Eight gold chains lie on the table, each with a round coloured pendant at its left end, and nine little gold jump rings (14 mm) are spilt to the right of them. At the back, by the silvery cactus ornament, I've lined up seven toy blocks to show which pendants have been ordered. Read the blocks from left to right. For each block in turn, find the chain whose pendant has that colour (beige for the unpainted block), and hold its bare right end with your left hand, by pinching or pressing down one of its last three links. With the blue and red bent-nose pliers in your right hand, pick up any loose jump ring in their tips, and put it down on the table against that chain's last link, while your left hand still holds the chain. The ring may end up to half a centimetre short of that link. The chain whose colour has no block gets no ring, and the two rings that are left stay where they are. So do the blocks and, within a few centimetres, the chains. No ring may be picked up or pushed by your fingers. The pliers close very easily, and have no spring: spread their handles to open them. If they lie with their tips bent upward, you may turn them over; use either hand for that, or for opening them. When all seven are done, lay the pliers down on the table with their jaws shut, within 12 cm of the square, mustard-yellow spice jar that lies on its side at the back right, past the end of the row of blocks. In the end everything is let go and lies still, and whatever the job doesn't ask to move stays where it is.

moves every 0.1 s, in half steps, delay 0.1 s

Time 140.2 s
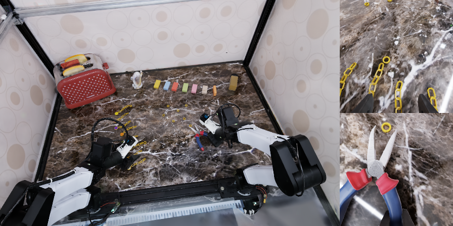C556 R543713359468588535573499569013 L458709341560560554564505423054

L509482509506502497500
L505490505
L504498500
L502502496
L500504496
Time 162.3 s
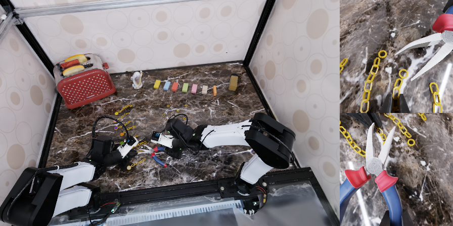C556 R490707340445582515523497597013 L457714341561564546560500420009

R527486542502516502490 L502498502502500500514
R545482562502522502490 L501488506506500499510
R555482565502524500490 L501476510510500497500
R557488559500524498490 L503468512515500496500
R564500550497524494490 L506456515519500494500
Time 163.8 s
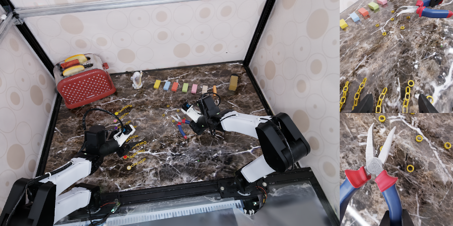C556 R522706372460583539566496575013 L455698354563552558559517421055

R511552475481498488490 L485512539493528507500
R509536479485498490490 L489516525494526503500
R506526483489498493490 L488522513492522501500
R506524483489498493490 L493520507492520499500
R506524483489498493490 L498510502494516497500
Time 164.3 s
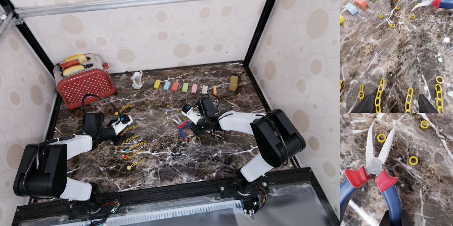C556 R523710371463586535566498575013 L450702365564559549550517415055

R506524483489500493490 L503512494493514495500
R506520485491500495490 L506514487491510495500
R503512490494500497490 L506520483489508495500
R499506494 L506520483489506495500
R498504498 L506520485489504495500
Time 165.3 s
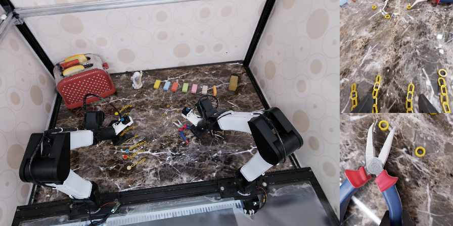C556 R524713369465588531565499576013 L450707366566562543545512412055

L505504489493504495500
L505502489495504495500
L503502490495504495500
L503500492
L500500496
hold
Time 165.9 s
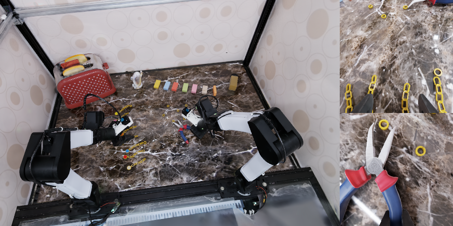C556 R524713369465588531565499576013 L450707364568561540544509411055

hold
hold
hold
R498496502502500500520 L500508500498498500485
R498496502502500500520 L498516498494496499485
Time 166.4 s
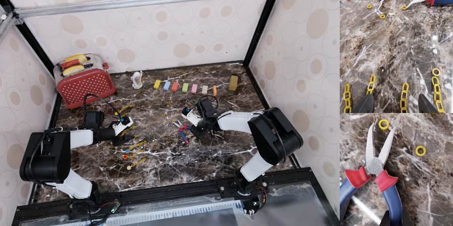C556 R524713369465588531565499576014 L450707364569561539544508410052

R492472503509502507524 L499524494492496499481
R488450503517506512508 L499528492490498501489
R476442495520514517519 L499528492490498501494
R467442490522522521516 L499528490490498501500
R469466486516526518540 L499522492492498501500
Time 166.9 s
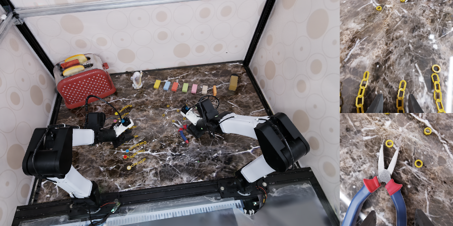C556 R520706368459582539567498575050 L450711363569563536544503410031

R479482487510530515538 L499518494494498501500
R496502498505526509523 L499512494
R505514505500522502500 L498510496
R513522508497516496500 L498506498
R514530504495510491500 L498506498
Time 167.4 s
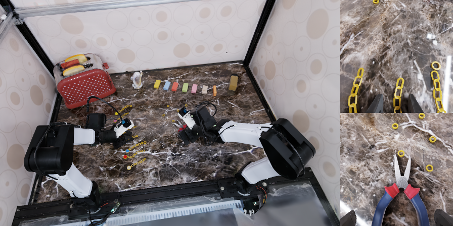C556 R515705365457578546574502567092 L450713362569564534544500410031

R516534500493506489500 L498506498
R514530500495504489500 L498506498
R514526500495504489500 L498506498
R514526500495504489500 L498506496
R514520500497504492500 L498506496
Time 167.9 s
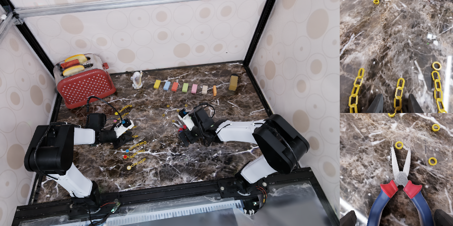C556 R516710364460581543575502566092 L450713362569564534544501410031

R514520500497502492500 L498506496498498500487
R514520500497502492500 L498504498498498502487
R514520500497502490500 L498504498498498502493
R514516500497502492500 L498504496
R514510502499502492500 L498504496
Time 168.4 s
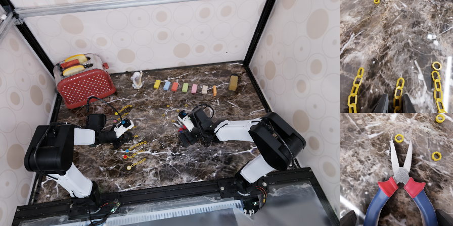C556 R516713364462583541575502566092 L450714362569564535545501411019

R512506501499502494500 L498504496
R512506501499502494500 L498504496
R512506501499502494500 L498504496
R512506501499502494500 L498504496
R510506501499502494500 L498504496
R508504501 L498504498
R504502500 L498504498
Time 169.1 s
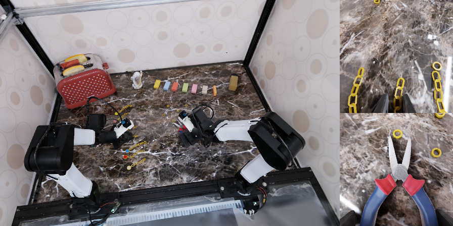C556 R517714364464584541576501565092 L450714362569564535545501411018

L498504498
R500496504 L498502498
R498496504 L498502496
R498496504
R498496504
R498498502
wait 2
R502496504 L500500500500500498493
R503492508504502502500 L500500500500500500493
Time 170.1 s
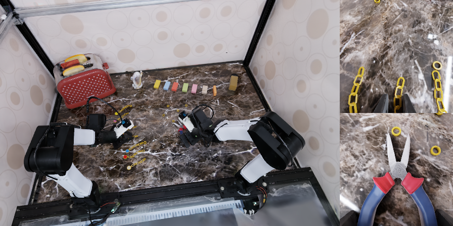C556 R518714364465584541576500565092 L450714362568564535545501411017

R501486508504502502488 L502500500500500500493
R499482506505502505488
R495480505505500505486
R495480505505500505492
R495478505507500505488
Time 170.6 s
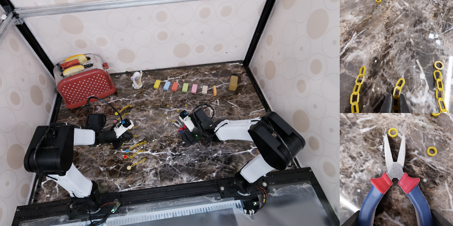C556 R518713364465584541576500565075 L450714362568565536546501411009

R495478505507500507492
R495478505507500507469
R495480505505500505473
R495482505505500505460
R495480505505500505460
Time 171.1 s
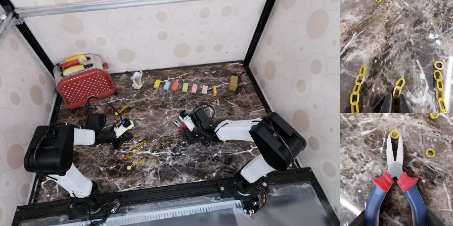C556 R518713365465584542576500564065 L450714362568565536546501411009

R495474505507500507460
R493468507509500509490
R493464509511500509490
R491460511513500512490
R491464511511500509490
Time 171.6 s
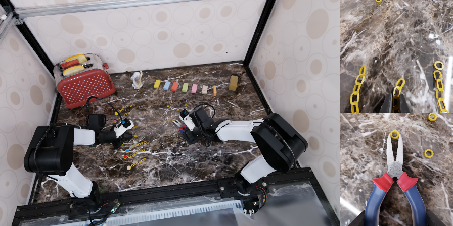C556 R518711365464583543577500564065 L450714362568565536546501411009

R491468509511500509490
R493474507509500507490
R491474509509500507490
R491476509509500507490
R491476509509500507490
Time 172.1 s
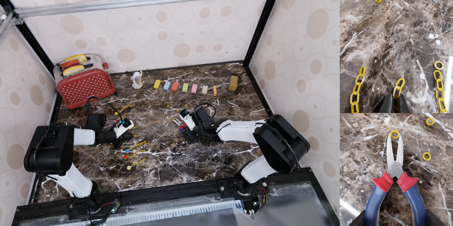C556 R518710365463582544577500564065 L450714362568565536546501411009

R491478507507500507490
R493484507505500507490
R495492505
R496496503
R498498502
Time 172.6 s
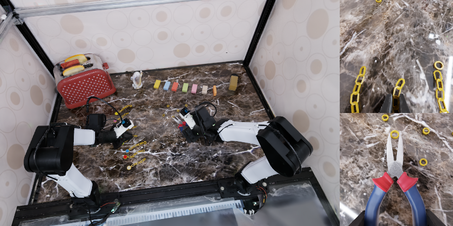C556 R517707366462580546577500564065 L450714362568565536546501411009

hold
hold
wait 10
R476492495502494500490 L500498500
R455486491504486502490
R429478485504480502490
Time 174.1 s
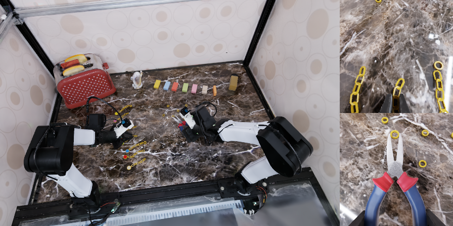C556 R517707366461579546576500565065 L450714362568564536546501411009

R409472483504476502490
R409472487504478502490
R414486480500478500490
R421502470497478496490
R425508469497478494490
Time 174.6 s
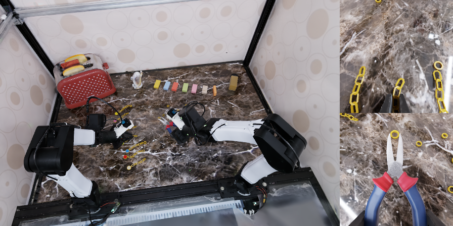C556 R502702362451576542565500576065 L450714362568564535546501411009

R424514463495478491490
R426518461495478491490
R430522459495480491490
R453520472495486491490
R463518475495488491490
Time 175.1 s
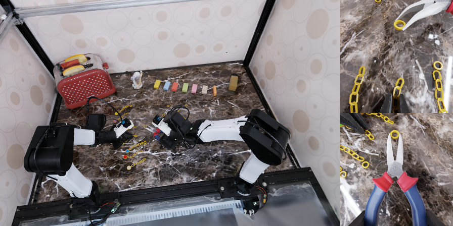C556 R488704355448578533554500584065 L450714362568564535546501411009

R466518478497490492490
R463518473497488492490
R467518474497490492490
R478522485497494492490
R485524494497496492490
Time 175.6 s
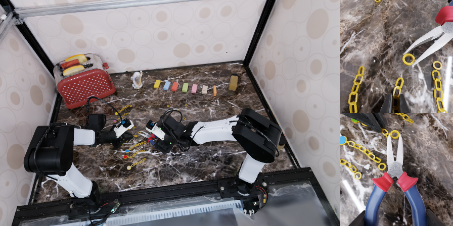C556 R482706350448580529548500588065 L450714362568564535545500411009

R490528499495498489490
R490528499495498489490
R488526499497498492490
R490524499497498492490
R492520497497498492490
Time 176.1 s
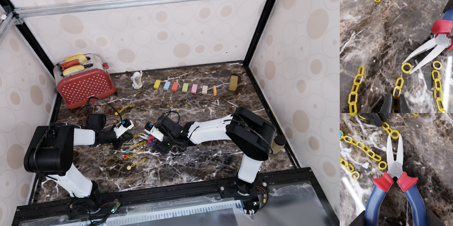C556 R482710350450582527548500588065 L450714362568564535545500411009

R490514499499498494490
R490510499
R490510497
R492510497
R492510499
R494508497
